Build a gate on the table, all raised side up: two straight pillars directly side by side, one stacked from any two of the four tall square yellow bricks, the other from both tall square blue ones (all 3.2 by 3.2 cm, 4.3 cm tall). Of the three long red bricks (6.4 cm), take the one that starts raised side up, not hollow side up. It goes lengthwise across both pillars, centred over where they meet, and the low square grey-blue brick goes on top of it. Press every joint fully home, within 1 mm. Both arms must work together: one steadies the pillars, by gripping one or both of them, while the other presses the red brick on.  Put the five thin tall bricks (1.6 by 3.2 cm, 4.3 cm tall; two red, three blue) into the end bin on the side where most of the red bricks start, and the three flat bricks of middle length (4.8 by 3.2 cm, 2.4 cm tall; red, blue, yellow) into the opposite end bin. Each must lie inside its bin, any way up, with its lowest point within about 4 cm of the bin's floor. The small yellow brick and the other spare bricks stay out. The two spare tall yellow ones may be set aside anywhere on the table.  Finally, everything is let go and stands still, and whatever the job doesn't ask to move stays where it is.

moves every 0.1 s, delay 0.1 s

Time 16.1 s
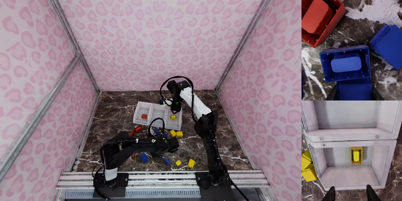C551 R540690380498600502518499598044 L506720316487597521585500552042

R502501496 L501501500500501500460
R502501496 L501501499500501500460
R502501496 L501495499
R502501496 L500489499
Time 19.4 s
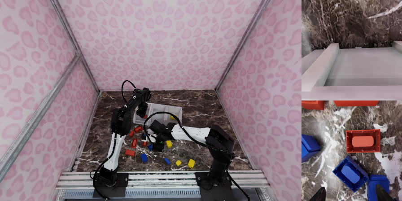C551 R501713325463593497511508599070 L482713387498600500522501598042

R454485523510500518500 L503496499500498498490
R458486521510500517500 L502496500
R459486520509500517500 L501496500
R459486520509500517500 L500496500
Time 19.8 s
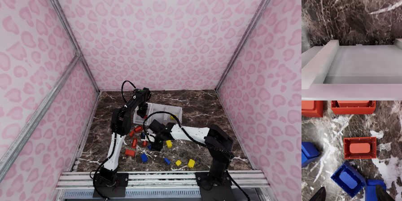C551 R500712325462592498512507599070 L482713386500600499520501598042

R460486520509500517500 L500496500
R462486519509500516500 L500497500
R466485518509500515500 L500497500
R471484516508500514500 L500497500
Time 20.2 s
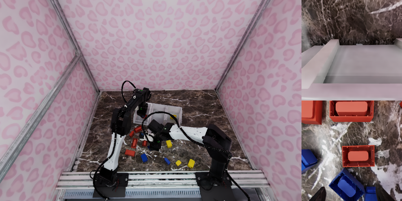C551 R496712327459591499512506599070 L482713386500600499520501598042

R476486515507500512500 L500497500
R480489512506500510500 L499497500
R484491510505500508500 L500497500
R488493508504500506500 L500497500
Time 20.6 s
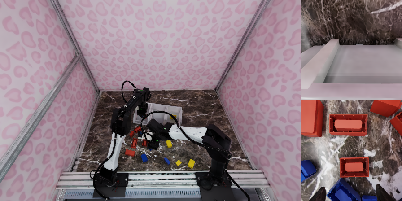C551 R492710329453588503511503599070 L482713386500600499520501598042

R492495506503500504500 L500497500
R495496504502500503500 L499497500
R498498502 L500497500
L500497501
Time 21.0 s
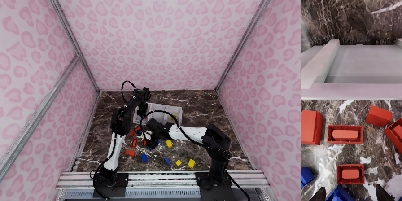C551 R489709330449586505511501599070 L482713386500600499520501598042

L500497501
R502501499 L500498501
R502501499 L500498501
R502501499 L500498501
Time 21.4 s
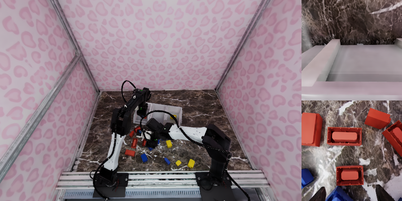C551 R489709331449586505511501599070 L482713386500600499520501598042

R502501499
R502501499
R502501499
R502501499
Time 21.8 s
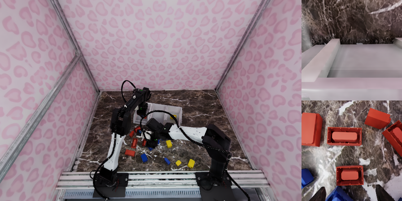C551 R489709331449586505511501599070 L482712386500600499520501598042

R502501499
R499507499
R496512500
R493518500
R490524500
R489524500
R488522501
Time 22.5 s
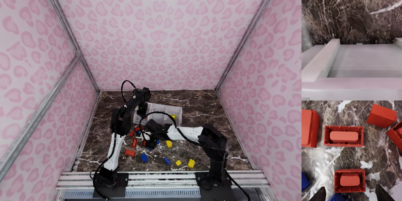C551 R487715330450586504510501599070 L482712386500600499520501598042

R491513502
R494507502
R496501502
R496501501
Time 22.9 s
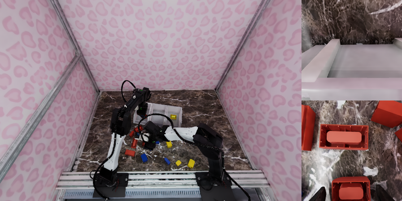C551 R486718331449586504510501599070 L482712386500600499520501598042

R497501501
R498502501
R499502501500501499460
R499502501500501499460
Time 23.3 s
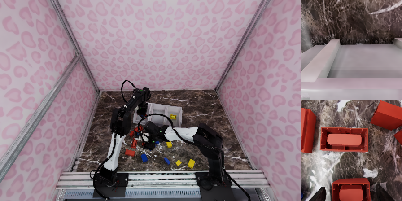C551 R485717330449586504511501599053 L482712386500600499520501598042

R500502501500500499460
R500502501500500499460
R500502501500500499460
R500501501500500499460
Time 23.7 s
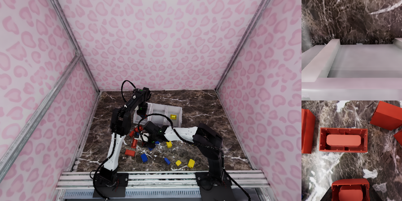C551 R485717331449586505511501599047 L482712386500600499520501598042

R501495500
R502489499
R502472499
R501455499
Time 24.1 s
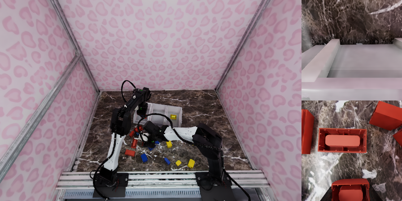C551 R485717331451587504511502599047 L482712386500600499520500598042

R505436504
R512422508501500501490
R525416517501500500490
R537417523500500498490
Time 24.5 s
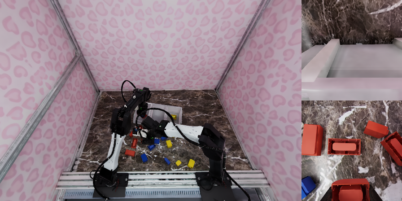C551 R484699333450587505512501599047 L482712386500600500520500598042

R552432532499501495490
R561444532498500493490
R567462533497498492490 L500500500500500500515
R570474534497497492490 L500499500500500500515
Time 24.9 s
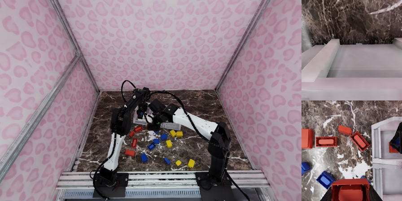C551 R498681349454588509518499598047 L482712386500600500520500598042

R570489536496496493490 L500494500500500500514
R567501537496496493490 L500490500
R561519535495495493490 L499474497
R556530534495495493490 L497461491
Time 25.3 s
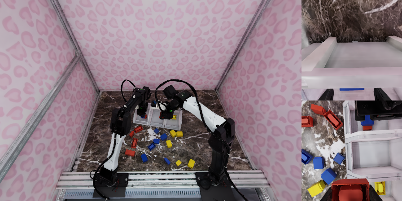C551 R520680366461592510522499598047 L483708388501600502520497598055

R548540529496494495490 L500451479497504501500
R541544528498494497490 L502449466496508502500
R527542520500494499490 L516464453497522505505
R516542514500495501490 L533475448501536506505
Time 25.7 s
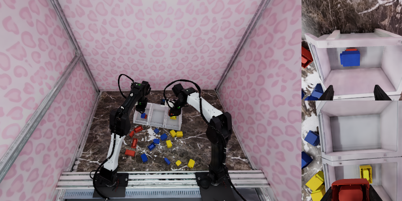C551 R536694377467594507522501598047 L483692384502600505525495597058

R507539510500495502490 L546490442504547507500
R501536509500495502490 L549501444506553507500
R501528507500496503490 L543509448509554506500
R501522504500497503490 L538511452512555505500
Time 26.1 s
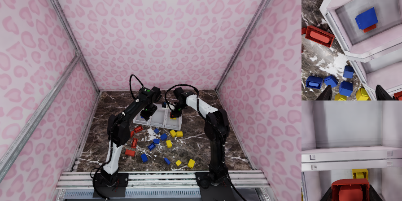C551 R536706381468595506519500598047 L498689362498600507569496572060

R502512500499498503490 L530513450513555505500
R502505498499498502490 L528513449515556504500
R502502495498498502490 L521517448515555504500
R502502494498498502490 L516521449515554504500
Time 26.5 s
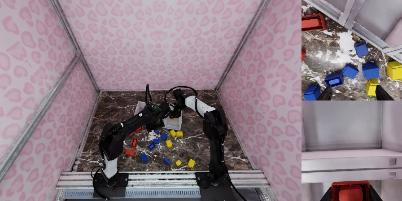C551 R536709383467594507519499598047 L505693340501598517597495523060

R503502493498498502490 L509531467512542504500
R503502493497499502490 L505540485509531504500
R503501493497499501490 L504541503506518504500
R502499496 L503538511504509503500
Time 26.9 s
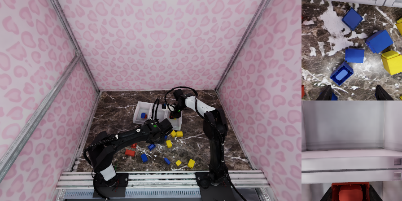C551 R537710382466594506518500598047 L505702328504597523599499486060

R501498497 L505528512503505502500
R500498497 L503525511502502502500
R501499497 L500520507
R501499498 L499517505
